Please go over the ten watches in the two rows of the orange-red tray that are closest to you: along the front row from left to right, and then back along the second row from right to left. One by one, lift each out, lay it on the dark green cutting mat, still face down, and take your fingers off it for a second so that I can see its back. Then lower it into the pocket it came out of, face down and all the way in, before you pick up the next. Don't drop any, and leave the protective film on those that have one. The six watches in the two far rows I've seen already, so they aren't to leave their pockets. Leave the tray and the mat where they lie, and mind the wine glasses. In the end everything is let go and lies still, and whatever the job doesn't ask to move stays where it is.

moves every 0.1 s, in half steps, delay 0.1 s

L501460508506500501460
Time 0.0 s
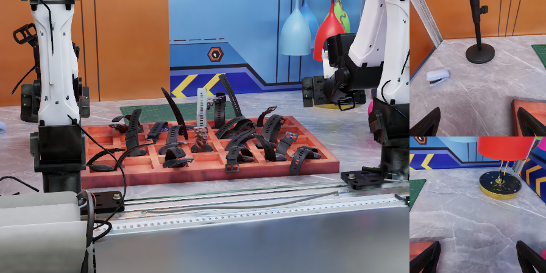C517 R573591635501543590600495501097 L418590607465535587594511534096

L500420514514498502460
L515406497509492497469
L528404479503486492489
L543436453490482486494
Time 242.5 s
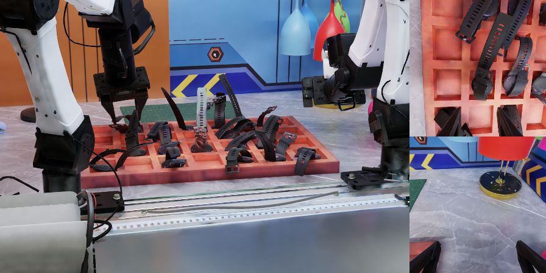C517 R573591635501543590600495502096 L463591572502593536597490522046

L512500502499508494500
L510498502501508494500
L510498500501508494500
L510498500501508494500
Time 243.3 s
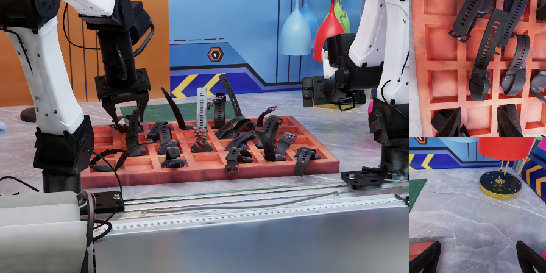C517 R573591635501543590600495502096 L464591572505594535597488519046

L502496500
L502496500
hold
hold
hold
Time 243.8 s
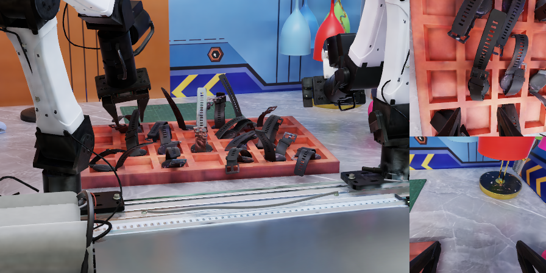C517 R573591635501543590600495502096 L465591572505593535597487518046

hold
L499520506
L498538510
L499540508
L499544508
L500536512
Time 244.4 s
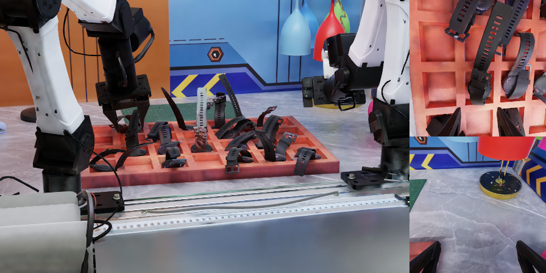C517 R573591635501543590600495502096 L465595573506593536597487518046

L500536512
L499528508
L497524508
L497524506
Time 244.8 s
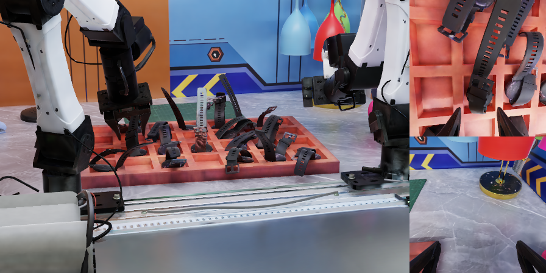C517 R573591635501543590600495502096 L465599574506593536597487518046

L497528504
L496526501
L495524503
L495524503
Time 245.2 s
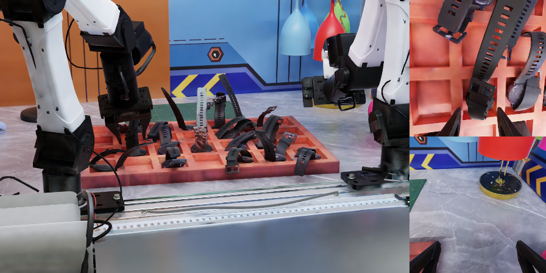C517 R573591635501543590600495502096 L465601574506593537597487518046

L496522501
L494518499
L496514499
L494512499
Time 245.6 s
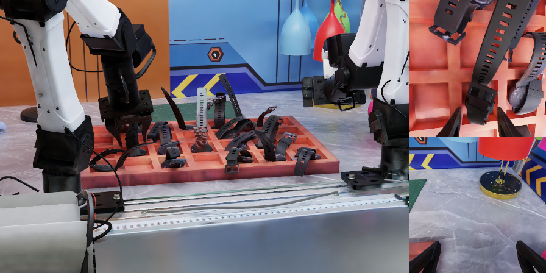C517 R573591635501543590600495502096 L466603575506593537597487518046

L494514497
L495514495
L495512495
L496506497
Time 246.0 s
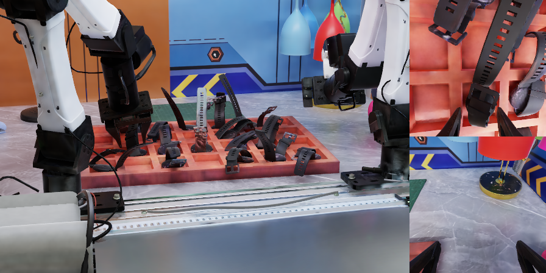C517 R573591635501543590600495502096 L465604575506593536597487518046

hold
hold
hold
L500500500500500500469
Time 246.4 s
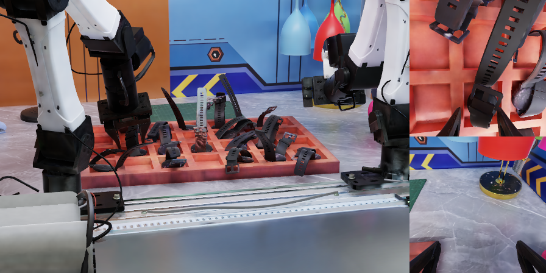C517 R573591635501543590600495502096 L465604575505593536598487518046

L500500500500500500469
L500500500500500500483
hold
hold
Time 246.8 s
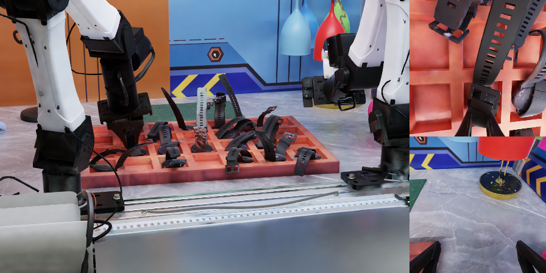C517 R573591635501543590600495502096 L465604575505593536598487518019

hold
L503458509505500497506
L507416517511500496500
L506378534509500495500
L507354550509500497500
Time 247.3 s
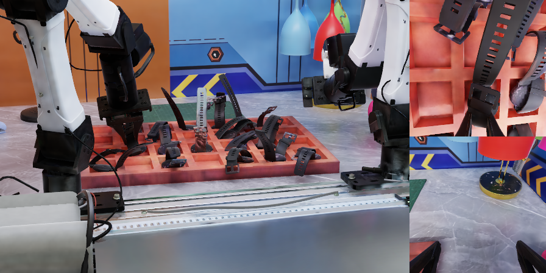C517 R573591635501543590600495502096 L465600576506593536597487518019

L501372561
L498404560493500503500
L496428560487502506500
L497428564489502504500
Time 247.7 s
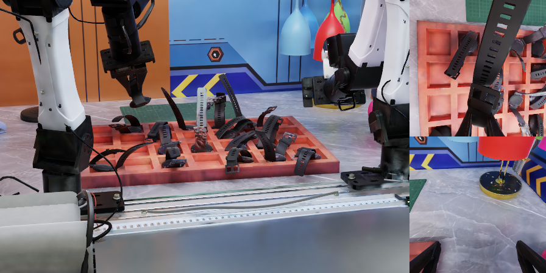C517 R573591635501543590600495502096 L466579589507591541597484519019

L498426567493502503500
L499428565
L501446565
L500462567
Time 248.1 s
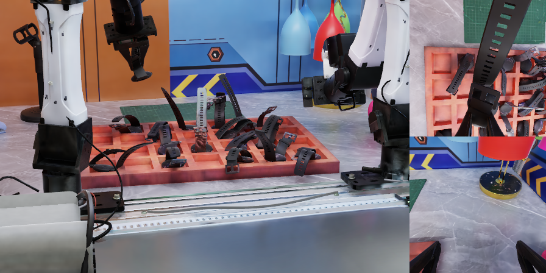C517 R573591635501543590600495502096 L466568603506592539597486519019

L502490569
L502508569
L502524569
L504530572502502498500
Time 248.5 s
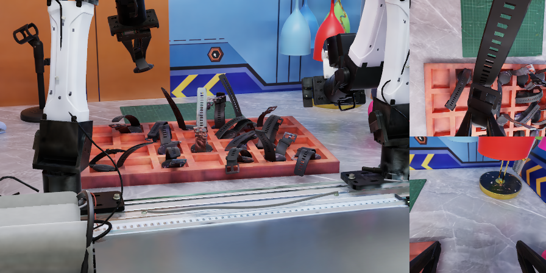C517 R573591635501543590600495502096 L466569615505593537597487520019

L505530576507502497500
L508528583509502497500
L508526591511502498500
L508528593513502498500
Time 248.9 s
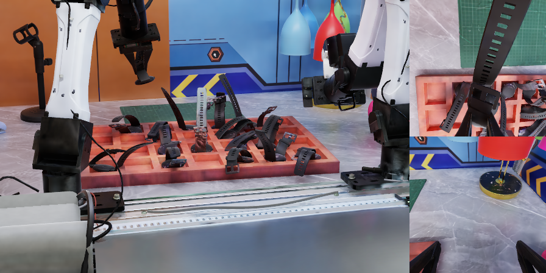C517 R573591635501543590600495502096 L466578624505594534597488520019

L507532589511500498500
L505534586509500497500
L505534586509500497500
L506538584509502497500
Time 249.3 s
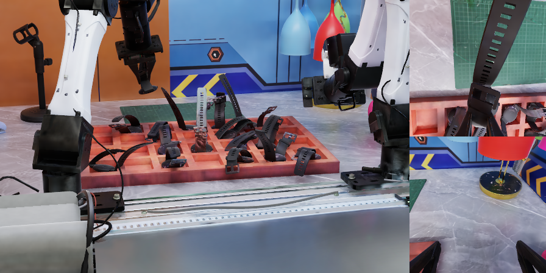C517 R573591635501543590600495502096 L466586637505594535597488520019

L504544568506502499500
L505544552
L504536535
L504526525504500499500
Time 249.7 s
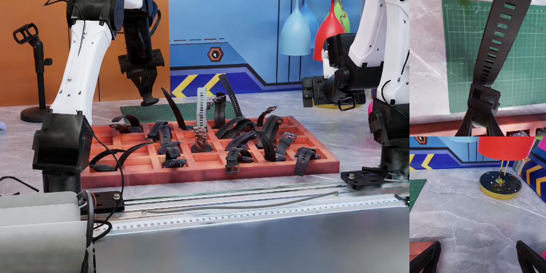C517 R573591635501543590600495502096 L467596645505594535597488519019

L503520519
L502522513502500498500
L501526506
L502526502
